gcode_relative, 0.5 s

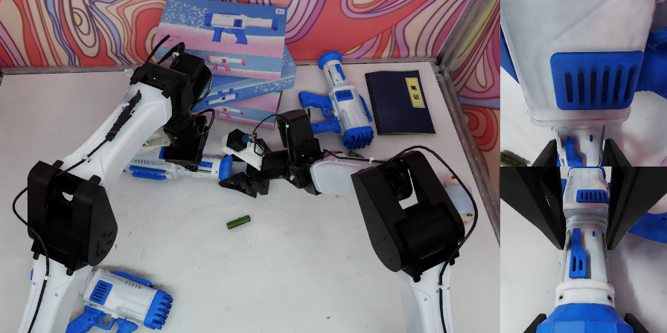R 440 8 28, 15 88 -45, 98 -18 -2, 59. L 452 73 58, 1 -13 -99, 98 -17 3, 38. Camera 20 -17 795, 49 -3 -87, -3 -100 2

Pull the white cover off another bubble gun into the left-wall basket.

T1 G91 G1 X0.0 Y0.0 Z0.0 A0.0 B0.0 C0.0 S18.0
T2 G91 G1 X-0.1 Y0.3 Z-0.3 A0.1 B0.1 C0.0 S0.0
